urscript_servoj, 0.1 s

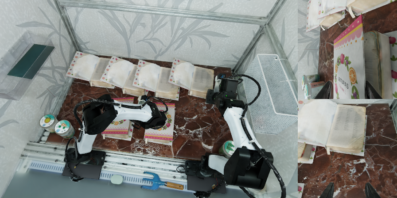R joints -3 68 51 -28 0 -1, 341 -321 190, 69 -2 -72, -4 -100 0, 44. L joints -63 115 77 -80 -52 -62, 239 117 112, 56 61 -56, 0 -67 -74, 45. Camera -183 -19 918, 54 3 -84, 9 -100 2
servoj([-0.0554, 1.1819, 0.8933, -0.4933, 0.0044, -0.0182]) # right
rq_move(135) # right
servoj([-1.1070, 1.9988, 1.3525, -1.4031, -0.9084, -1.0787]) # left
rq_move(132) # left

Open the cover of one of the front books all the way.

rq_move(134) # right
servoj([-1.0000, 1.7125, 1.2692, -1.2998, -0.7720, -0.8876]) # left
rq_move(134) # left
